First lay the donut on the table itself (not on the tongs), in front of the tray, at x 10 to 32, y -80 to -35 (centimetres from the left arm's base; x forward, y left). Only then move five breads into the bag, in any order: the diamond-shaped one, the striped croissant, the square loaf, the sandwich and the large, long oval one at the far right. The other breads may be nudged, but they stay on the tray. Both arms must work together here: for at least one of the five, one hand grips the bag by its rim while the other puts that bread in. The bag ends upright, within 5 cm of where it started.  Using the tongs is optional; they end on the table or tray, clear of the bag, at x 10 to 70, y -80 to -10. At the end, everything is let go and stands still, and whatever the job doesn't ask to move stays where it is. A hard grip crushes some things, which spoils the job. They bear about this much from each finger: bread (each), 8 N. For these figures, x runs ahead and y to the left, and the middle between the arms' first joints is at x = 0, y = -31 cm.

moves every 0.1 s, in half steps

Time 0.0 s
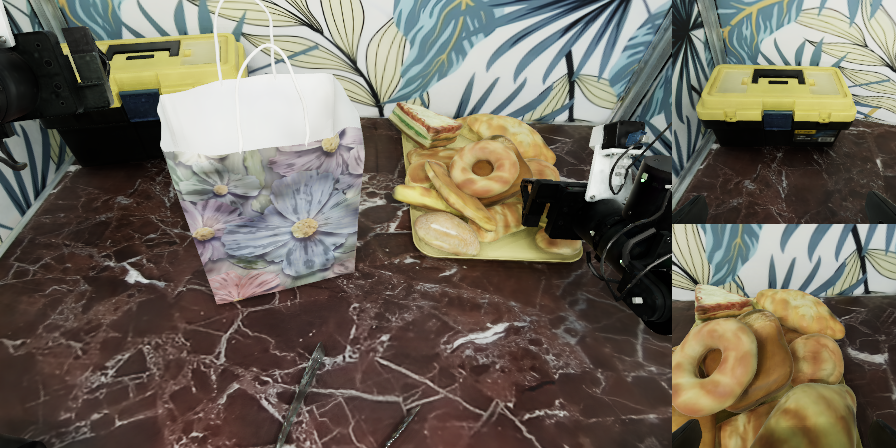C548 R583599360500530595600503499094 L425551349488536593599499513095

R496500508496500500500 L512502497496500498492
R495498514492502502500 L522502495492502494492
R489496531484504503500 L542504490482502491481
R484490545478506505500 L553498485477500487485
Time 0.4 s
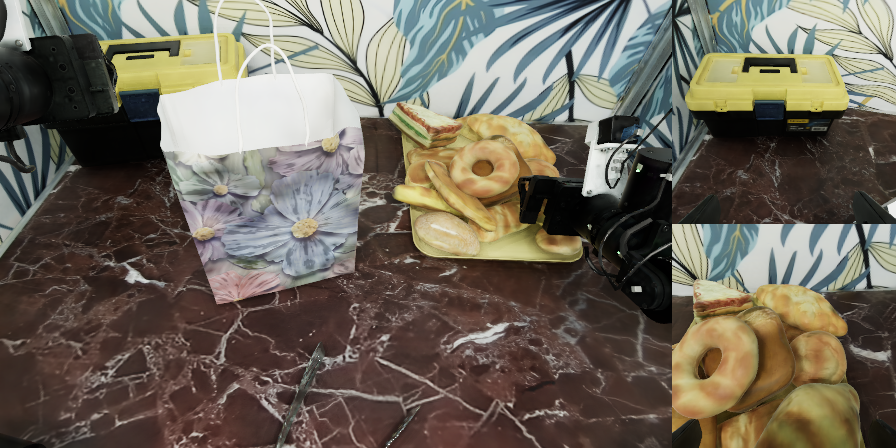C548 R582598362500534594600504499094 L430553349492542591599498510077

R478492551468510503486 L569496477471498485471
R480502547458512504486 L571506469463494484478
R480512537450516502480 L568516463459490486473
R483520527446516501488 L560522459457486490484
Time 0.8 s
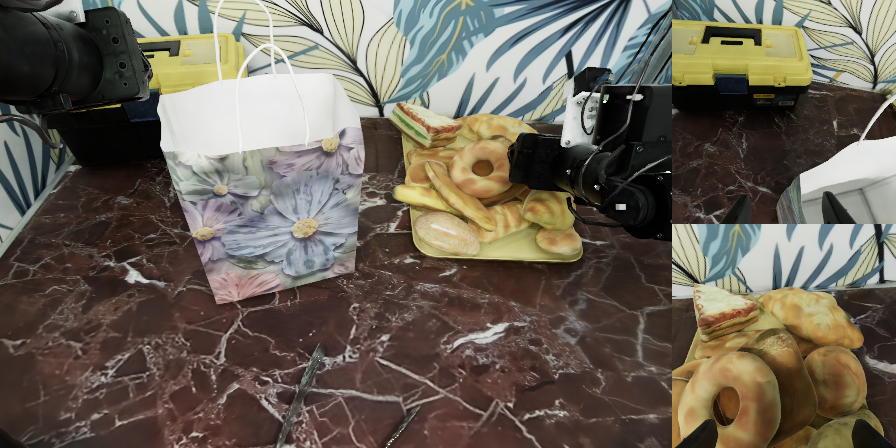C548 R577594372502547588600505495073 L446552346500556583599491506040

R483524513442518497482 L550524456460484494491
R482524505442518495488 L542520456464482496500
R484522495442520491490 L524516463472482499500
R483520487441520489500 L511512469480482501500
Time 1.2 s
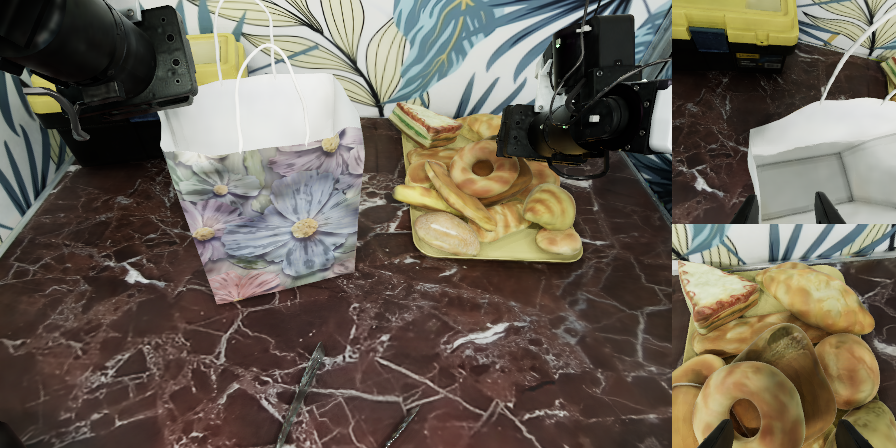C548 R572595377507566575599502489057 L456555341500569572599489511036

R487518479441520485500 L495508478488486503500
R487514473441520483500 L487502487494488504500
R490514464445518483500 L488498493498490504500
R494512458449516482500 L490494498500492504500
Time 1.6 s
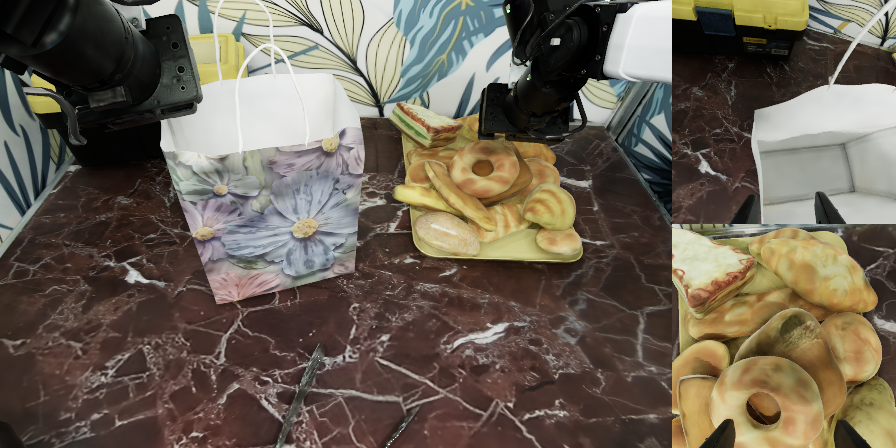C548 R568594377515581557598494483056 L456557338497573569598490515036

R502514456459514484500 L492494500502494504500
R506512460467512486500 L492494500
R508510466477510487500 L494494500
R509508476486508491500 L496494500
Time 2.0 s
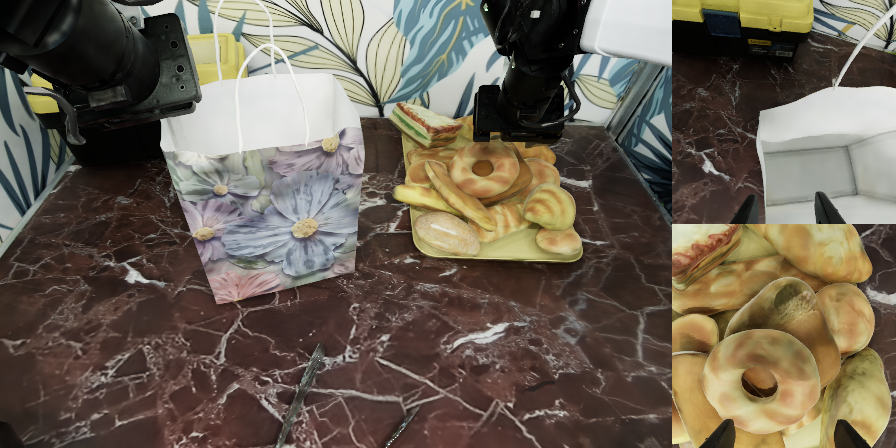C548 R567595373520587545597487481056 L455556338495572569598491517036

R507504484492506492500 L498496500
R508502492494504494500
R506500494496502494500
R504498496498502494500
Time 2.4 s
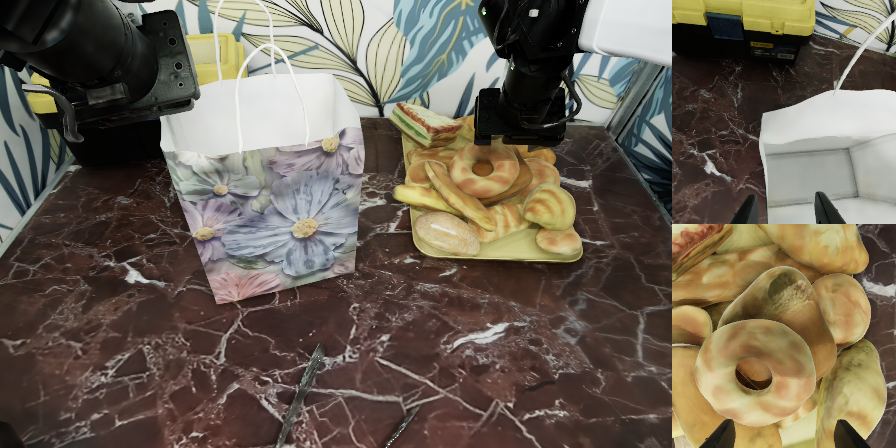C548 R568596371522588543597486480056 L455555338494572569598491517036

R504500498
hold
hold
hold
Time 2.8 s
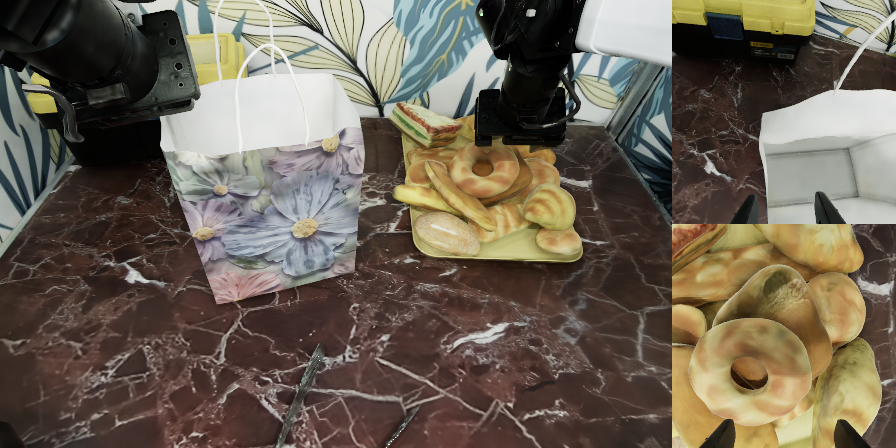C548 R569596371524588542596484479056 L455555338494572569598491517036

hold
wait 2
R504514506496502500500
R508530510494502498500
R513546513490504498500
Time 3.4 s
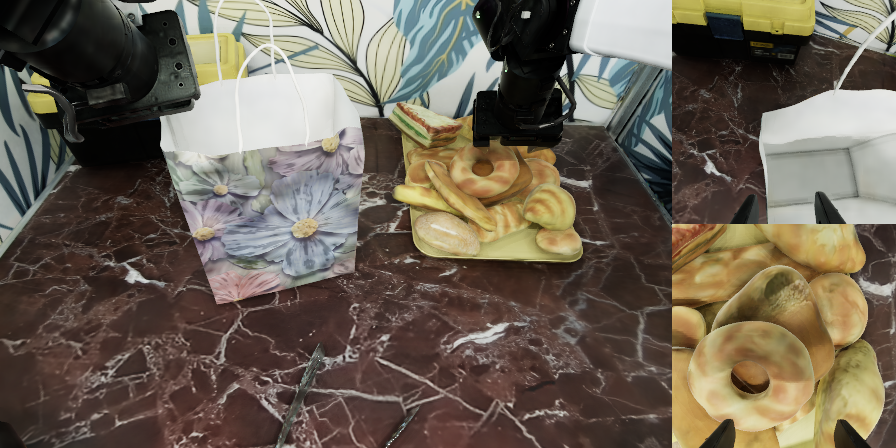C548 R568597372524588541596483479056 L455555338494572569598491517036

R519558513488506499500
R519550515490506498500
R521540515492506498500
R519528515496506500500
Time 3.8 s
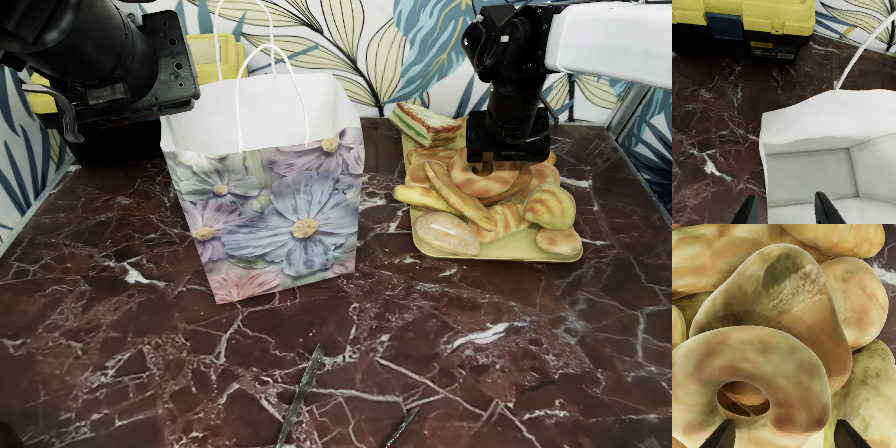C548 R569606373527590534596480479056 L455555338494572569598491517036

R519524513496506500500
R517524511496504500500
R516524509
R514518505
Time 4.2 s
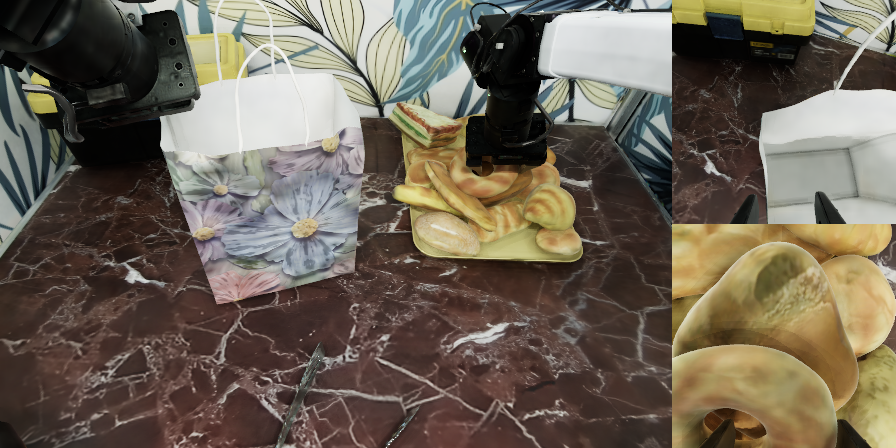C548 R571610374528591532595479478056 L455555338494572569598491517036

R510510504
R508506504
R508506504
R508506504
R508506504
R506506502
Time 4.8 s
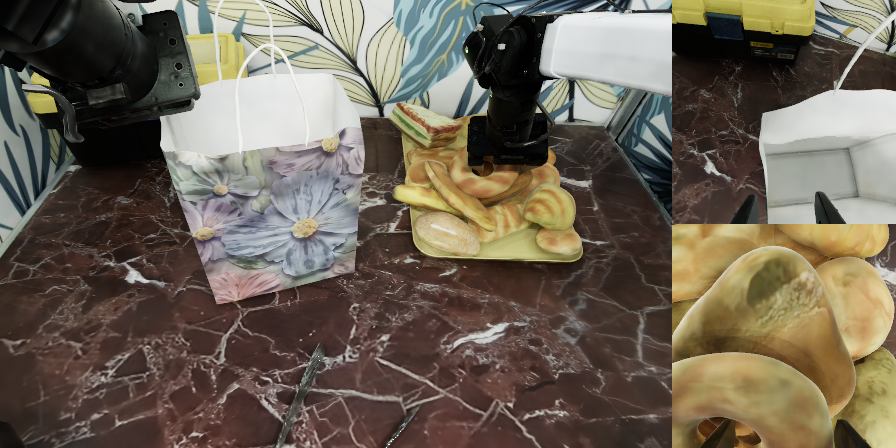C548 R572610375528591532595479477056 L455555338494572569598491517036

R504506500
R500506498
R498506496
R500508496
R498506496
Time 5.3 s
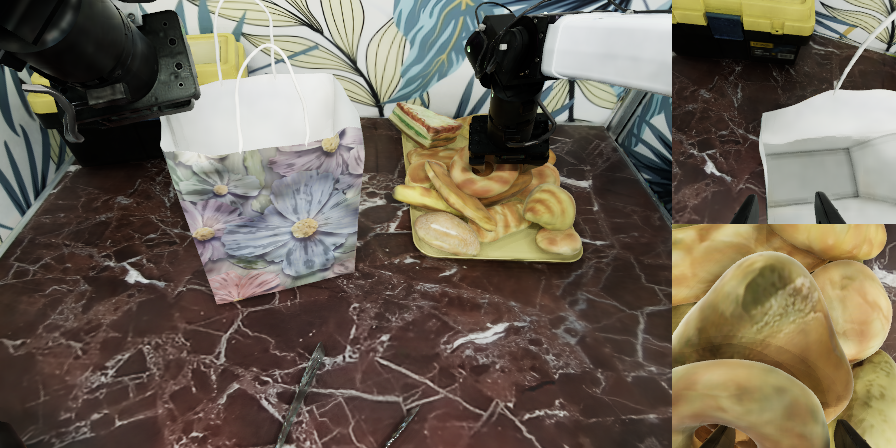C548 R572610375528590533595479477056 L455555338494572569598491517036

R498506496
R500504496
hold
hold
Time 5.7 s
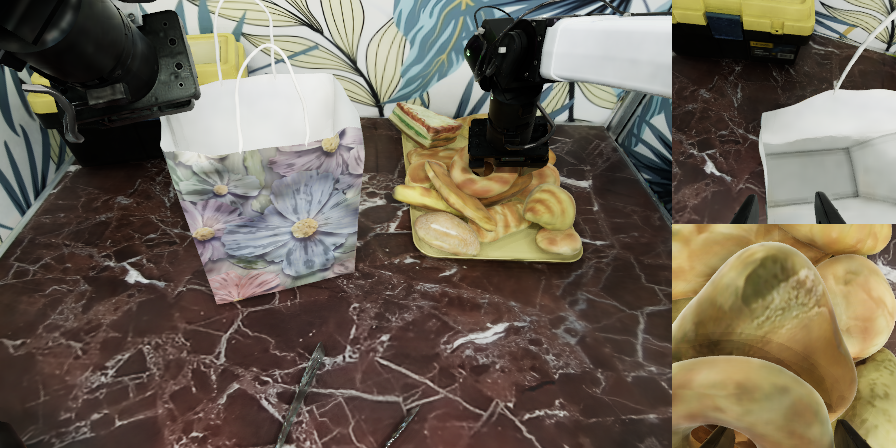C548 R572611375528591532595479478056 L455555338494572569598491517036

hold
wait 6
R500498500500502500495
R500498500500502500495
R500498500500502500495
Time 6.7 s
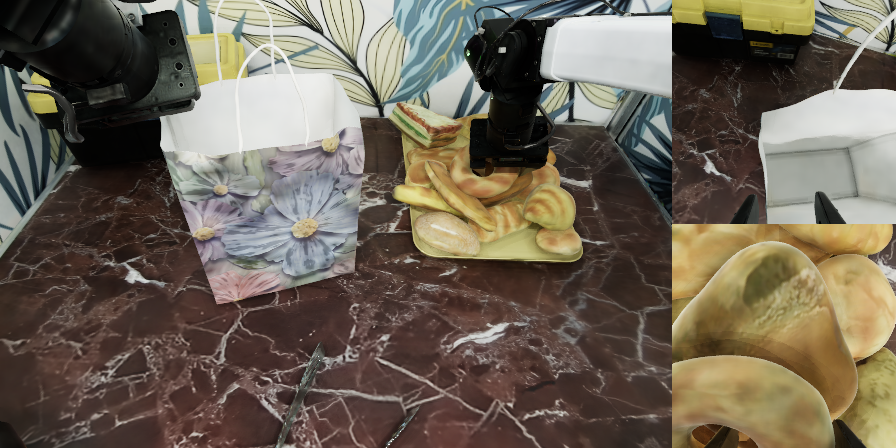C548 R572611375527591532595479478051 L455556338494572569598491517036

R500498500500502500495
R500496500500502500495
R500498500500502500495
R500498500500502500495
